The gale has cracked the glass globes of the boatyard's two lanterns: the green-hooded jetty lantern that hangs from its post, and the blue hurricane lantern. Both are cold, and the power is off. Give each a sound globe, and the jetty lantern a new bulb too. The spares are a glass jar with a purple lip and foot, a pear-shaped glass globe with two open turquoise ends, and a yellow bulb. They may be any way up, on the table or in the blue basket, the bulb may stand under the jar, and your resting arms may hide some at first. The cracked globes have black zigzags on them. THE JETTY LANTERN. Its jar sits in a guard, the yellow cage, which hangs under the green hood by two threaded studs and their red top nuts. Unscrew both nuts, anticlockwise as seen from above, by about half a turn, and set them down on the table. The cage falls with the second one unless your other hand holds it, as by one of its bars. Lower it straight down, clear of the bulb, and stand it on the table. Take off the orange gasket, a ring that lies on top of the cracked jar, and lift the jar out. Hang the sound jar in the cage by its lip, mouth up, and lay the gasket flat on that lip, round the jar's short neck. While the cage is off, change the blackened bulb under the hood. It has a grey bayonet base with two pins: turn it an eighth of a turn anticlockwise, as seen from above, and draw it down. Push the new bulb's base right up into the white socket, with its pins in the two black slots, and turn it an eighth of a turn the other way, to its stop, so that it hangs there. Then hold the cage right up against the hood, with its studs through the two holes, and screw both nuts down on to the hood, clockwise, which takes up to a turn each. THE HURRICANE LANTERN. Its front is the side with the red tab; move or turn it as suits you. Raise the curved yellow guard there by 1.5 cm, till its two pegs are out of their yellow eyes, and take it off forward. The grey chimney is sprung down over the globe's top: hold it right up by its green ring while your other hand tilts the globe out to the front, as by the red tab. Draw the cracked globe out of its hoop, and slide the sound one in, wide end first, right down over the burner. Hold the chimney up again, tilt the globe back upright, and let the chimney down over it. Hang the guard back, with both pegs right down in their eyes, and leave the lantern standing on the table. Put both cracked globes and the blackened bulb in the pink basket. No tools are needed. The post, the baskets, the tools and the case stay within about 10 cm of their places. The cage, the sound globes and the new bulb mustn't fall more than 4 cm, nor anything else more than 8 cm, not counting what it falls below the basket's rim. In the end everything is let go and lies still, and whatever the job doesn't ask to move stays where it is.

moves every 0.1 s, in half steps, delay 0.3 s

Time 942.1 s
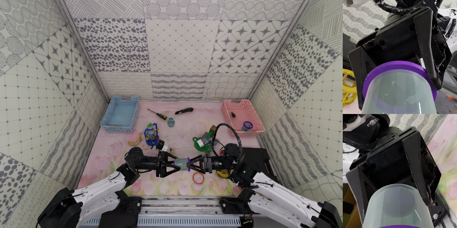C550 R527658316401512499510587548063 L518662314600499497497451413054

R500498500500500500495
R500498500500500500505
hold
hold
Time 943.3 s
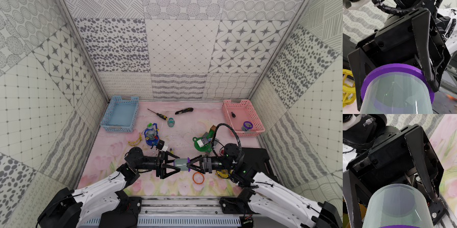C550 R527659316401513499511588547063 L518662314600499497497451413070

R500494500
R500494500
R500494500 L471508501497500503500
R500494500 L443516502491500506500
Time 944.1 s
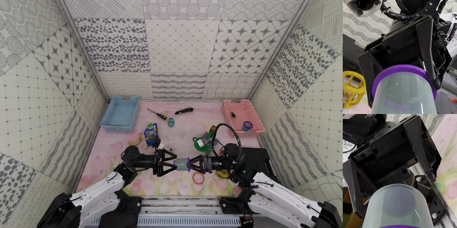C550 R527658316401512499510587548063 L511660317600498501500452412070

R551520491488498478500 L492558510473488532500
R541528490486496470500 L498554517474484536500
R542540494485500465500 L498558523475480541500
R544546495484500461500 L498564525474478544495
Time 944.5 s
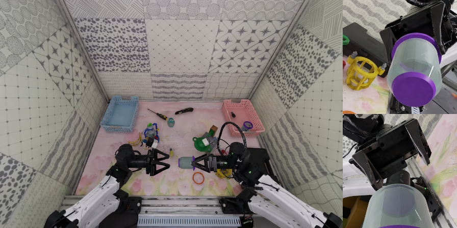C550 R534656317401515502514587548063 L506665318600508504507443418070

R545552491483500459500 L498570525473476548495
R551554489482500455500 L496574526471476549494
R554558486481502451500 L495572528472474551500
R563558486480502447500 L493568529472474551500
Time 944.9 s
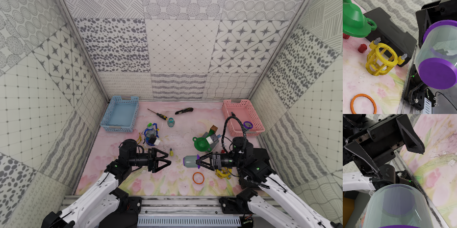C550 R540656319404529505527584547063 L506670323596525512526438426066

R568558483479502443500 L492566525472474551500
R572556484479502441500 L490564525471474549495
R576554481480502439500 L487564524471474549495
R578552480480502439500 L487564524471474549495
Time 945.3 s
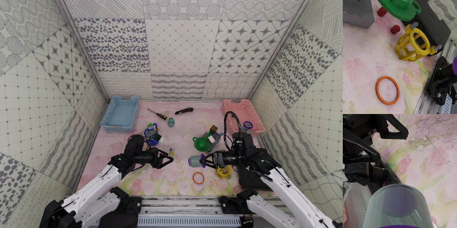C550 R546660321413549507547577543063 L506677328587547518547437438063

R579552480478504439500 L487562522469474549500
R579550480478504439500 L484560519469472549500
R580548482478506439500 L482558517469472549500
R579544480478506439500 L481558515469472549495
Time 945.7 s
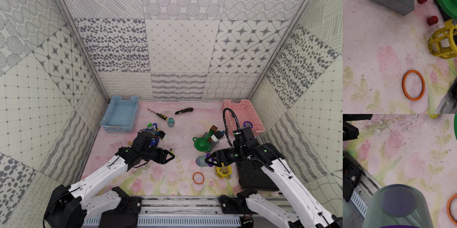C550 R555663323429570508567562540063 L506684333573566520566442452057

R581540479478506439500 L479558516469474549495
R581540479476506438500 L479558514469474549494
R583538479476508438500 L476556510468474552500
R583538479476508438500 L477556506468474552495
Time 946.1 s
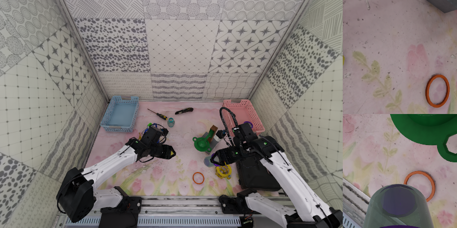C550 R564666325451587508582543536063 L507689338556581518581451469053

R583534477478508438500 L474554504468474552500
R575530479477510444500 L471554501466474554500
R569528478476510448500 L469552500466474554500
R551522475480510462500 L468550498466476554495
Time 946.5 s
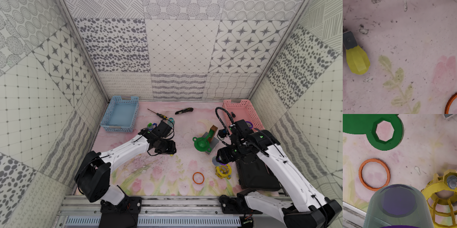C550 R572669328475597507592521532063 L508695343537592512592465485047

R538516470481506474500 L465546492466478554495
R528510466483504482500 L463536483472484544500
R524508465482504486500 L465528478476488537500
R522508464481504488500 L469522475481490530500
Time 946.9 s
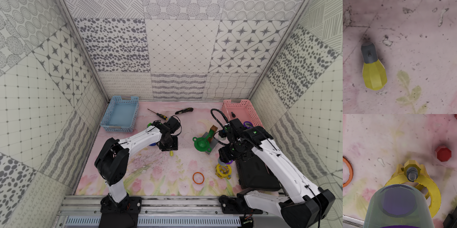C550 R577672329491599506595507529063 L509700348518598503598482500043

R519508462481504488500 L477520481482492527500
R518508466481502490500 L481522482484494525500
R513506472486502493500 L481522480484494525500
R509504479491502496500 L481520480484494525500
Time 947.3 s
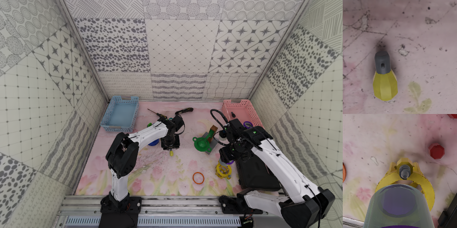C550 R579672328494600504596504528063 L509702350510599498599490507043

R507502486493502498500 L481518480486496524500
R504502493 L478516477487498522500
R501502498 L474514471487500520500
L472512470488500519500
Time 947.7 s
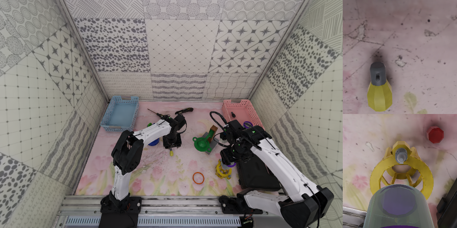C550 R580672326497600498596503527063 L510704353507600496599494511043

L474510471488502518500
L474512471488502518500
L474512471490502517500
L477510473489502515500
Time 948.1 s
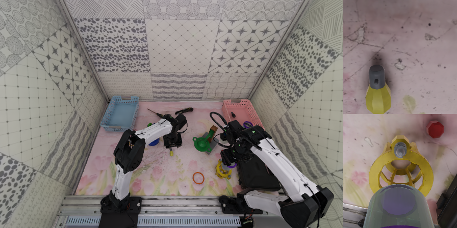C550 R580672325498600497596503527063 L510704353506600495599495512043

L482506480493502512500
L486504485494500508500
L492504492
L497502497
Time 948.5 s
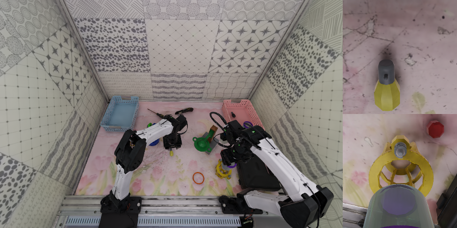C550 R580672325498600497596503527063 L508705350500600491599501512043

hold
hold
hold
R500524506502498501500
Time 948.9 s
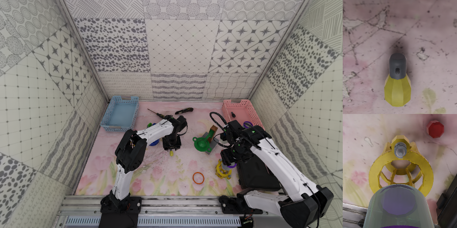C550 R580672325498600497596503527063 L507705349498599490599503512043

R499546511504496501500
R498554509
R498546509504496501500
R497532513509498502500
R499528511509498502500
R500528508507498502500
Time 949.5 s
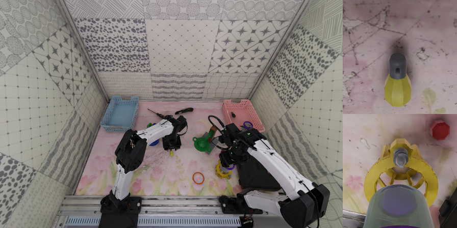C550 R580680325498600495596503528063 L507705349498599490599503512043

R500528506507498502500
R501530506507498502500
R500532506507498502500
R500532506507498502500
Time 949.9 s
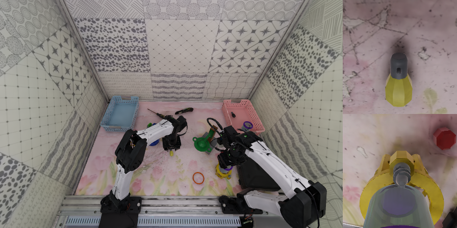C550 R580686326498600496596503528063 L507705349498599490599503512043

R498528509507500502500
R500524508507500502500
R501518506
R502516501504500501500
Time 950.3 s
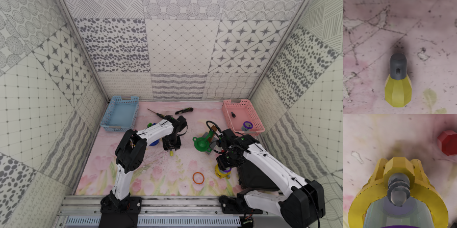C550 R580692326498600496596503528063 L507705349498599490599503512043

R502514500
R503514497502498500500
R505516495500498500500
R503510495
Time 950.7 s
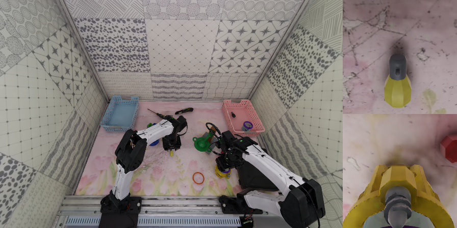C550 R580695326498600497596503528063 L507705349498599490599503512043

R503506497
R503502497
R503502497
R503502497
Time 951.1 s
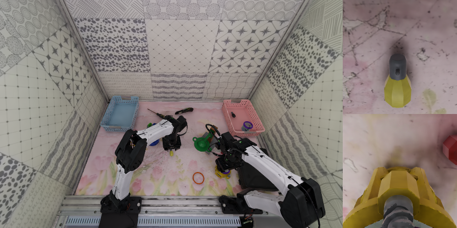C550 R580697325498600497596503528063 L507705349498599490599503512043

R503502497
hold
hold
hold
hold
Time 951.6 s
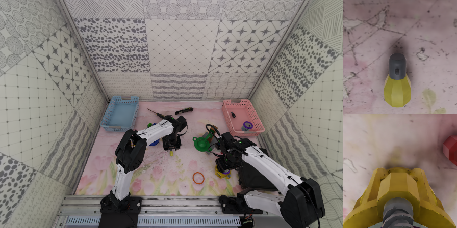C550 R580697325498600497596503529063 L507705349498599490599503512043

hold
hold
R500498500500502500515
R500498500500502500515
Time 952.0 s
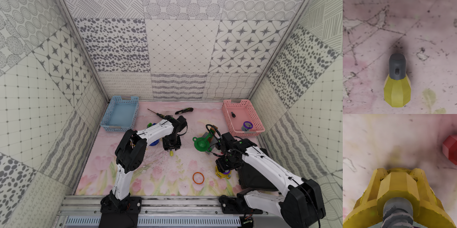C550 R580697325498600497596503529063 L507705349498599490599503512043

R500500500500502500511
hold
hold
hold
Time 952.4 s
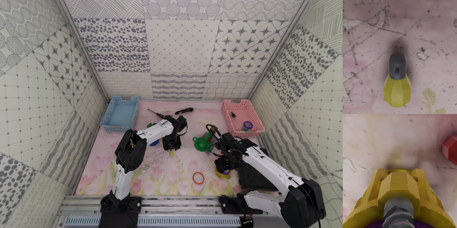C550 R580697325498600497596503529077 L507705349498599490599503512043

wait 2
R503466489495500497500
R505434480491498496500
R486406485495486497500
R467398492502474500500
R445430477502466501500
R435462463502462500500
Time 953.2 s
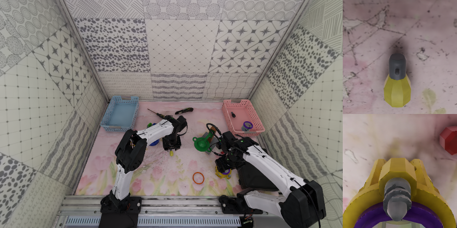C550 R580690325498600496596503529078 L507705349498599490599503512043

R443488461500470498500
R440496466502472500500
R432502470504474501500
R434504476505476503500
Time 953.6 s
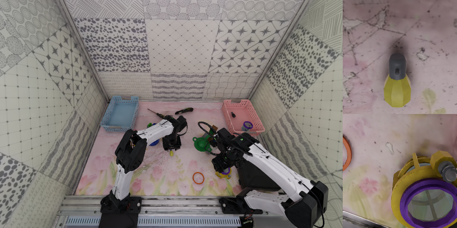C550 R570682321497600498587503549078 L507705349498599490599503512043

R430520485505472503500
R426532492505470503500
R437532495505472503500
R447550503502470501500
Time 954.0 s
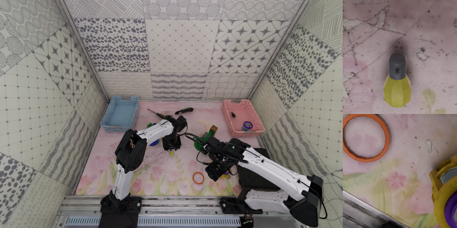C550 R561683315497600498579503561078 L507705349498599490599503512043

R457558509502470500500
R461562510501468498500
R464556513502468500500
R469546516504472501500
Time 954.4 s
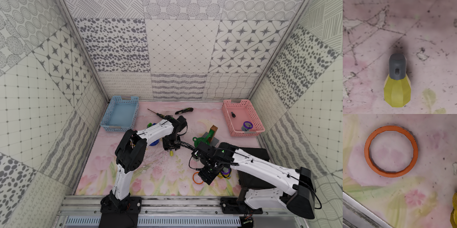C550 R553689314498600497570504571078 L507705349498599490599503512043

R475538515504476501500
R479534514502478501500
R484530510502480500500
R486528510502482500500
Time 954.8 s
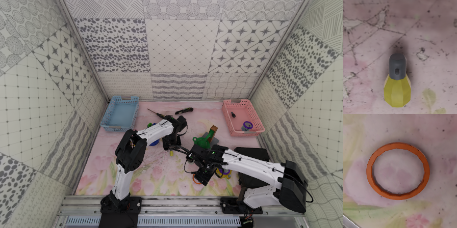C550 R549696316499600496562503579078 L507705349498599490599503512043

R487526507502484500500
R489526507502486500500
R489526507501486498500
R493522506500488498500
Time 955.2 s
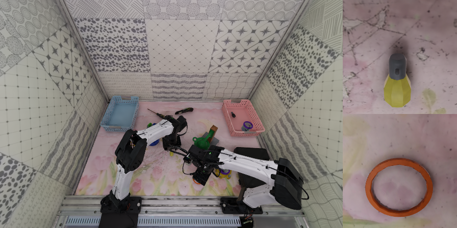C550 R547700317499600497556503583078 L507705349498599490599503512043

R495516505500492498500
R497512503500494498500
R498510500500494498500
R498510500
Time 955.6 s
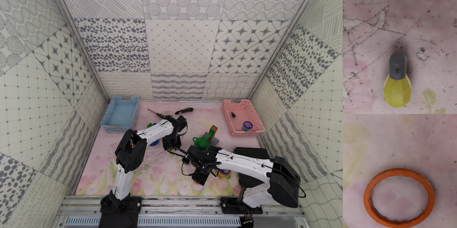C550 R546702317499600497553503585078 L507705349498599490599503512043

R498510500
R498508500
R500506498
hold
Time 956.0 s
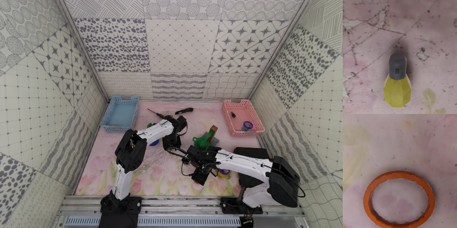C550 R546703318499600497552503585078 L507705349498599490599503512043

hold
hold
hold
R493520504503500503509 L503522503504502499500
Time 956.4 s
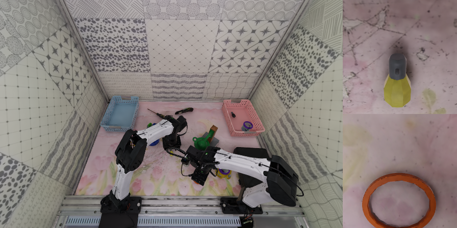C550 R546703317500600496551503586078 L507705349498599490599503512043

R487540507505500505509 L508544506505504497500
R489554505503500505506 L505558505503504497500
R489554505 L508558508503504497500
R490544502503500503500 L505550505
R494534501500500502500 L502546500500504500500
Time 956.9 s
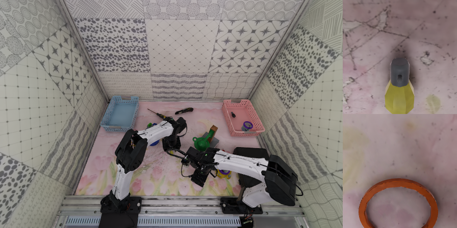C550 R547709317500600497551503586087 L507710348498599490599503512043

R492520502 L502530500
R494508501 L505520503
R494502501 L503514503
R496500499 L502512501
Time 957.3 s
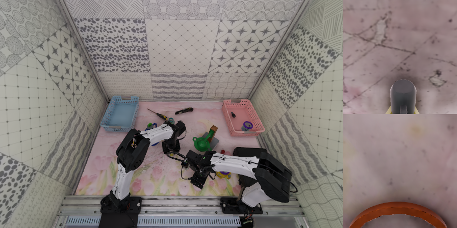C550 R547715317501600496551503586087 L506716348498599490599503512043

R498500499500500500495 L500512500499504502495
R498500499500500500495 L500510500499504502495
R498500499500500500490 L500510500499504502490
R498500499500500500490 L502504501500502500490
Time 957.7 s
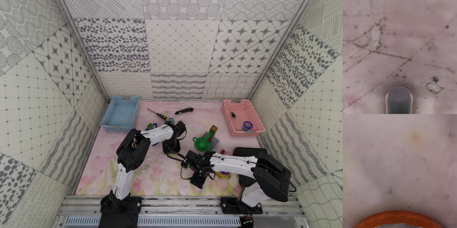C550 R546715317500600497551503586086 L507716348499600491599502512041

R498500499500500500490 L502498501502502500490
R500500498500500500490 L502498501502500500490
R498500499500500500490 L502498501502500500490
R500500500500500500490 L500498502500500500490
